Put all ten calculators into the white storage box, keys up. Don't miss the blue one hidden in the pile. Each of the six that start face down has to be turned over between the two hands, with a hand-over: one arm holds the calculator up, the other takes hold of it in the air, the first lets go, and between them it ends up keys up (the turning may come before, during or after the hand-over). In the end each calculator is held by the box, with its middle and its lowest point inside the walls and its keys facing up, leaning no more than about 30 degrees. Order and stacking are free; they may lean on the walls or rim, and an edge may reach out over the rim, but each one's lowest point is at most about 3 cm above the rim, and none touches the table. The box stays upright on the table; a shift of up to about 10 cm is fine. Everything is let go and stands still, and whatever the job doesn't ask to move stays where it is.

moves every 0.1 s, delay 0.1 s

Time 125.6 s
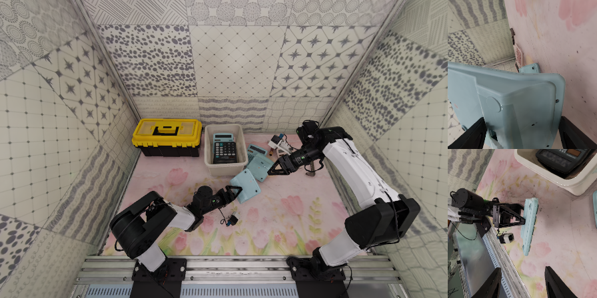C551 R546641331427568492552562558049 L518678329583525550466594509078

R486501486488499505500 L507458503511502490490
R493500489491500504500 L506462503510502491490
R494501490492500503500 L505471503508501493490
R494501490492500503500 L504482503505501496490
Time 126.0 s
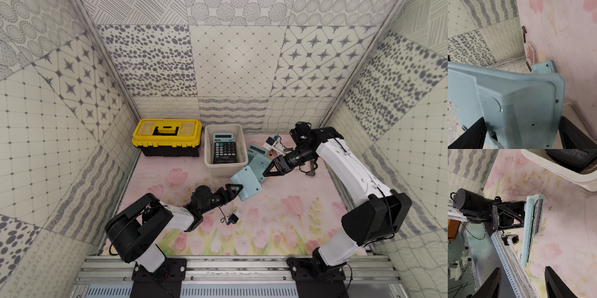C551 R543641330426566487550567555049 L519670329585517550472595516078

R494501490492499503500 L503490503503500498490
R495502490493499502500 L502496501
R497502492495499501500
R499502495497500501500
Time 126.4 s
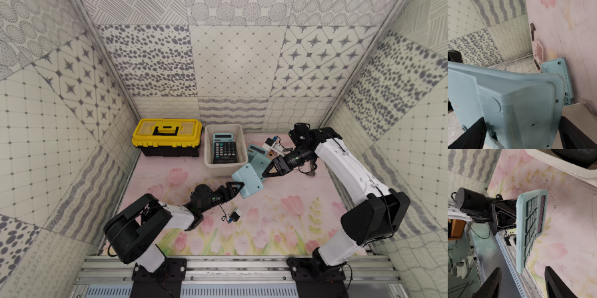C551 R542641328424564484548570552049 L520667329586512550475595520078

hold
hold
hold
L499502501
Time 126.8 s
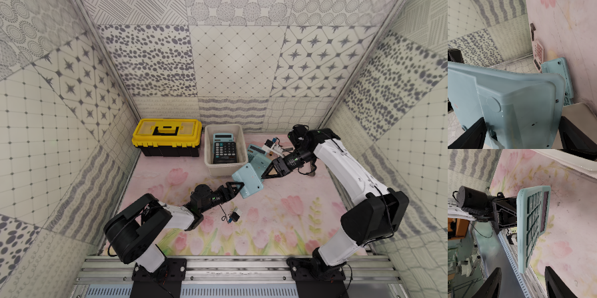C551 R541642327424562482548572550049 L520667329586512550475595520078

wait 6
R500502504503503494500
R499506506505506487500
R497507505508508482500
R496507503510509479500
R495505504511509480500
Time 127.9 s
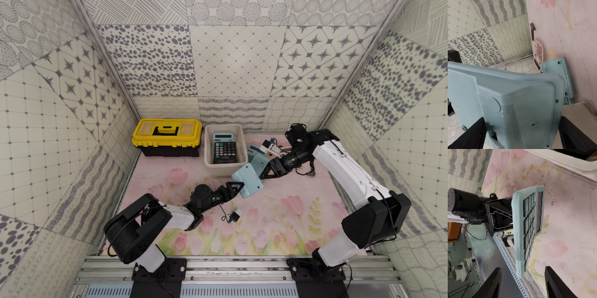C551 R540643327430570486556566550049 L520667329586512550475595520078

R495505506512509481500
R493509508509507486500
R493511509507505492500
R494511510506503496500
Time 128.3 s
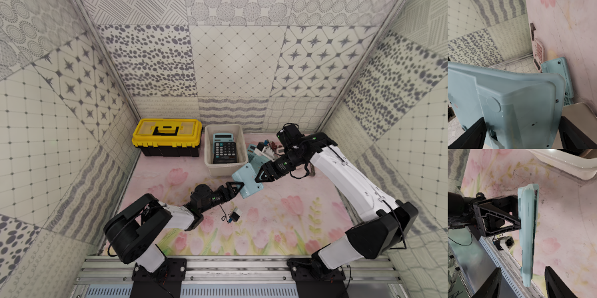C551 R536645325440580494567554552049 L520667329586512550475595520078

R496508510505502497500
R496505507505501498500
R496505505505501498500
R496507503504500498500
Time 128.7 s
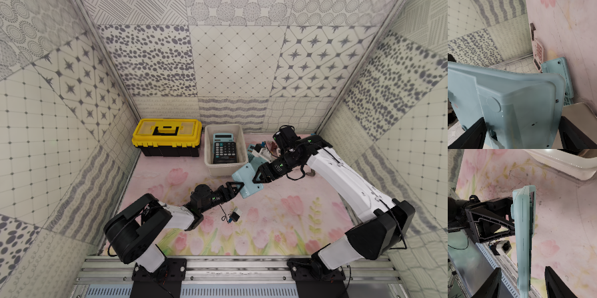C551 R535647326441581495568552551049 L520667329586512550475595520078

R496506503504500498500
R496505503504500498500
R497503503504500498500
R499501504504500498460
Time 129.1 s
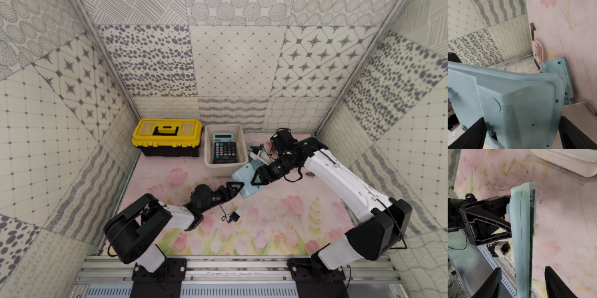C551 R534650325442581494568553551049 L520667329586512550475595520078

R500499505504501498460
R500499505504501498470
R499498504504500499485
R499498504504500499486
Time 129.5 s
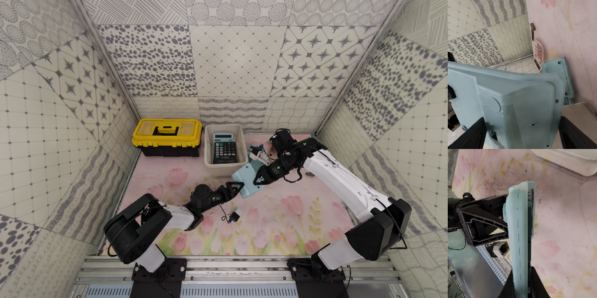C551 R534651325443582494569552551014 L520667329586512550475595520078

R499498504504500499486
R499498504504500499490
R499499504504500499490
R499499504503500500490
R499499504
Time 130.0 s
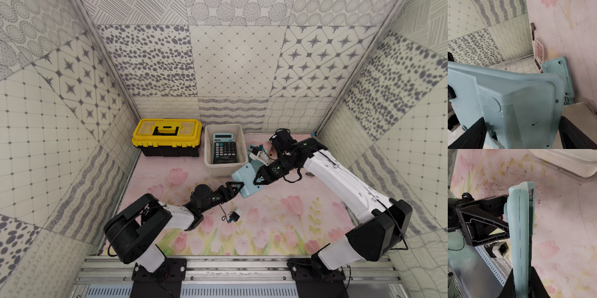C551 R534651325444582495569550552014 L520666329586512550475595520078

R499500504
R499499504
R499500504
R499499503
R499500503
R499499503
R500500503
R499499503
R499499503
R500500502
R500500502
R500500502
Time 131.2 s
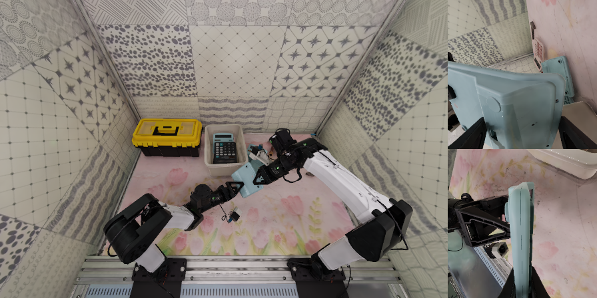C551 R534651325444583496569550553014 L519666330585512551475595520078

hold
hold
L501501499499501500515
L501501498499501500515
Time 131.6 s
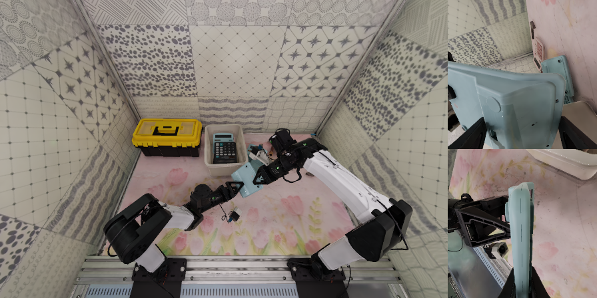C551 R533651326444583496569549553014 L519666330585512551475595520078

L493501493498501500513
R502501493496500499490 L485499489
R504503490495499498490 L469502482495499500500
R504503490495499497490 L456504479493496499500
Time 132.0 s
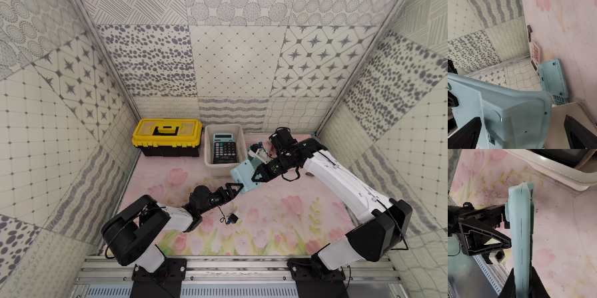C551 R532650328442582500568548555014 L517668327586515549473595518091

R501499490501495496490 L442510482485489499490
R497495490507490494490 L436517484479484498490
R487476494518482496490 L436516492473480496488
R477456497526476498490 L439516497470478495493
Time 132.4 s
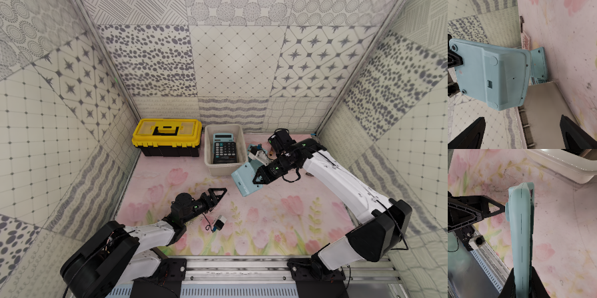C551 R533651326446584498568545558014 L498669322579519558474596504081

R473442513535474499490 L445512504467477493489
R474440526541475497490 L449511505465477491493
R479456542544478490490 L454504509464477490489
R482471553546481484490 L458492513465476488492
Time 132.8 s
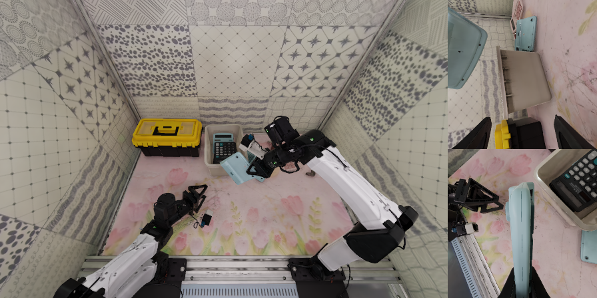C551 R525633328443581512552525582014 L482669324566528570483596478069

R484483562547485479490 L463482514465477487488
R484486568549488477490 L466479513464477486492
R484488574550491476490 L469475510463477486491
R483488578550494475490 L471475507462476486495
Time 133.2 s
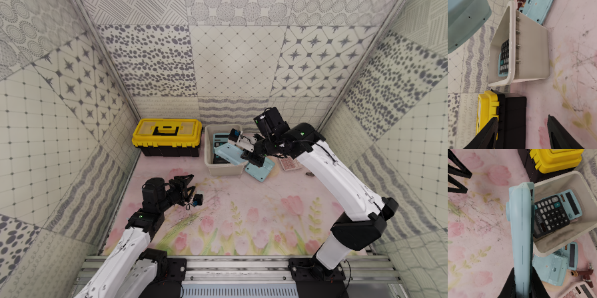C551 R519628344454580539533475591014 L467658332550543575506585448054

R483495582547499475490 L472472504463476487500
R482502583544503475490 L472468502465475487500
R482513582539506475490 L471468501469475488500
R483522581535509475490 L471468502473475489500
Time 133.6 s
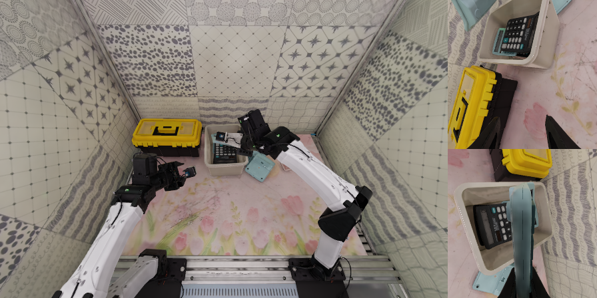C551 R514631365470569565516436575014 L459645338541560569530562428051

R484531574530510477490 L474476503481480492500
R485533568526511480490 L478482505488485494500
R488526550520508487490 L485493501493490497500
R490517536515506492490 L491497499496494498500
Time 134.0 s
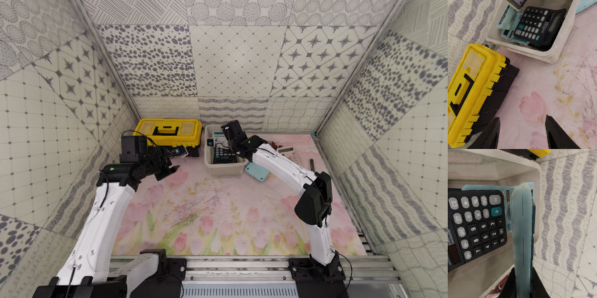C551 R510650385490560579499421561014 L452635341534568565548547426051

R493496522513505498490 L495498499498497499500
R495483515512504501490 L496496500
R496479512511504503490 L496495501
R496480510509503503490 L497494502
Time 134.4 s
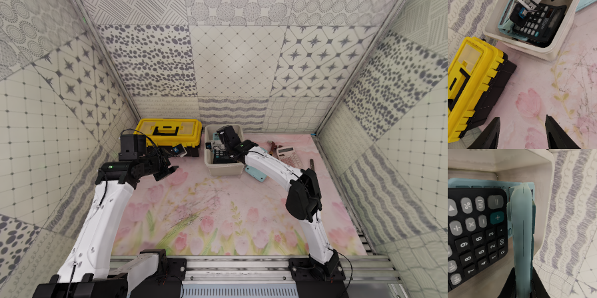C551 R509656389495557582494418557014 L451636340533571563550544425051

R496482508508503503490 L497494502
R496483508508503503490 L498496502
R496486507507503503490 L499498501
R497492505504502502490
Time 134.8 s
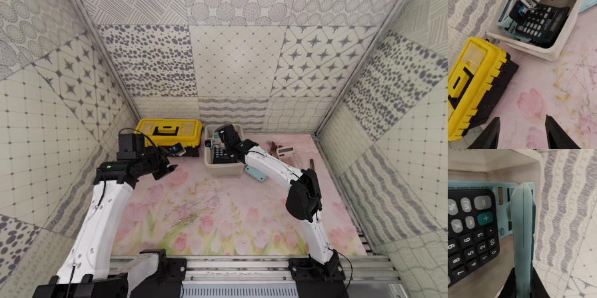C551 R509653391496554584496416554014 L451635340532570564551544426051

R498498502
R499503501
R500505499
R500504499
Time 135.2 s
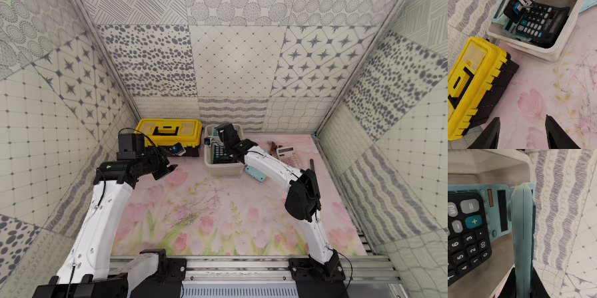C551 R508651392496550586499413550014 L451635341532570564551544426051

R500502499
hold
hold
R500502499
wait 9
R498499504505498501490
R496497509510497502490
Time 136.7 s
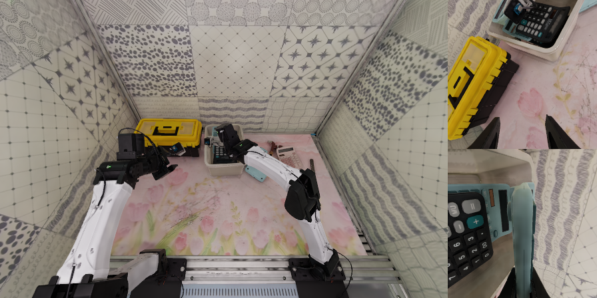C551 R508651392496550586499414550014 L451635341532570564551544426051

R497503512514497502490
R500501513517496503490
R502501512516497503490
R504500510513498504490
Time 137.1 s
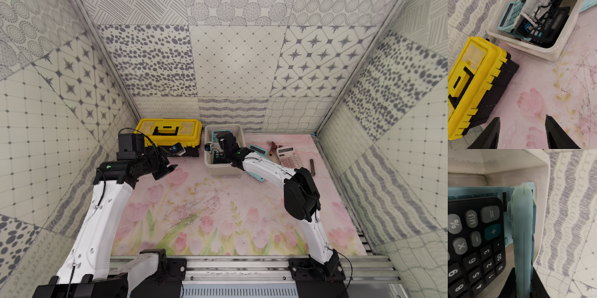C551 R507662393495547588495412546014 L451635341532570564551544426051

R503494508511499504490
R504499505507499502490
R505497504504499501490
R505495503
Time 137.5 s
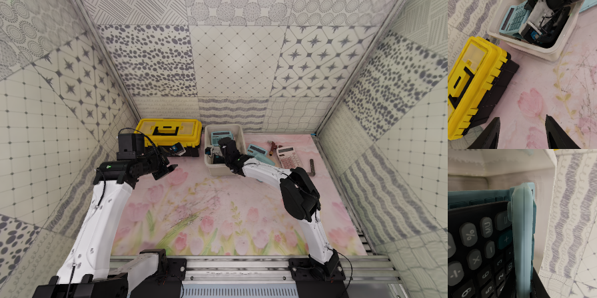C551 R506666393492540591497409540014 L451635341532570564551545426051

R505495503502500500536
R506495503502500500536
R506495503502500499527
R506498502
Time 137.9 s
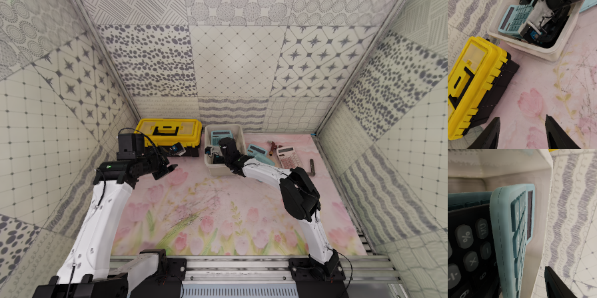C551 R506665394492539592498408539048 L451635341532570564551545426051

R506498502
R505498501
R504499500499500499500
R503501498498499499500
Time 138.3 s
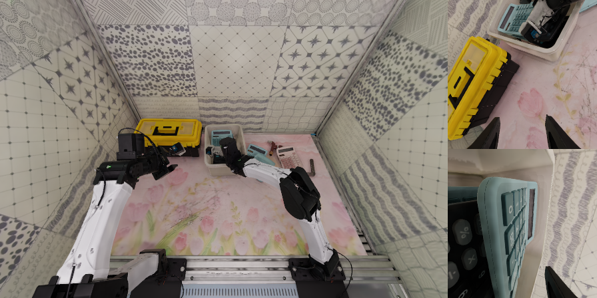C551 R507666394492539592496408538049 L451635341532570564551545426051

R504504495493500499500
R504507491489500498500
R505506488485500498500
R504507486483500498500
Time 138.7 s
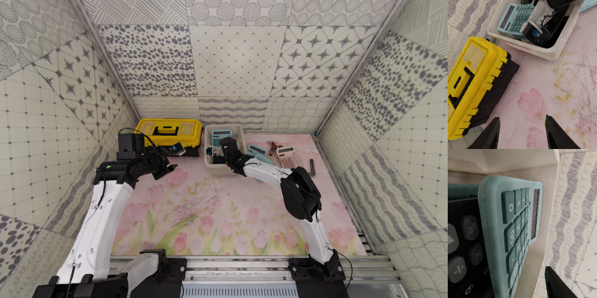C551 R508667394492541591496409541049 L451635341532570564551545426051

R504508484481500498500
R504509483481500498500
R503510482480500498500
R503510482480500498500
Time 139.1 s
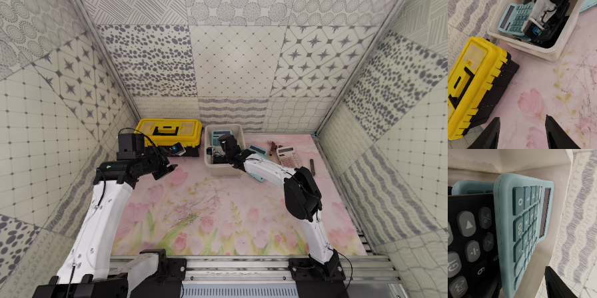C551 R508667391493554584494416554049 L451635341532570564551545426051

R503510484481501498500
R503514485481501498500
R503520488482501497500
R503526489482501496500
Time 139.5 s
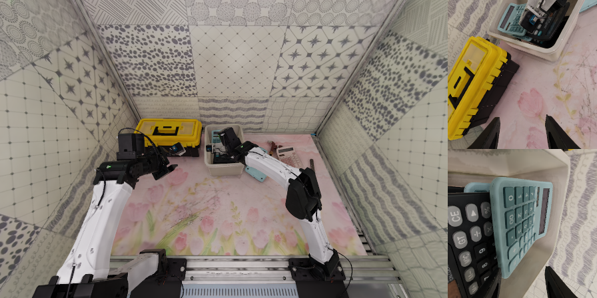C551 R508662388492563577495422563049 L451635341532570564551545426051

R503521490486501496500
R503511490489501497500
R503497489492501497500
R502486490494501498500
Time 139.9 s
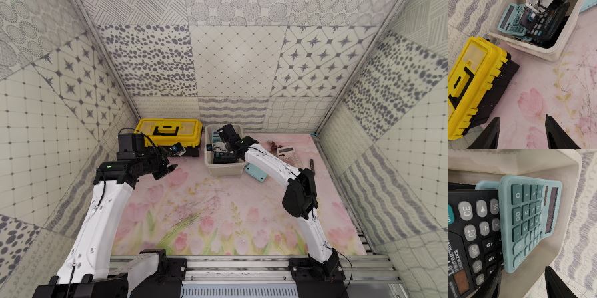C551 R509662387493569572493428569049 L451635341532570564551545426051

R500485492496501499500
R498491493497501500500
R499506494495501499500
R500514495495501498500
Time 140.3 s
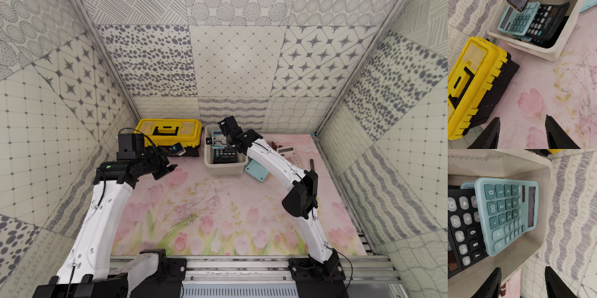C551 R509650387491567573496426567049 L451635341532570564551545426050

R499516496495501498500
R498516496495501498500
R498516496495501498500
R498515497495501498500
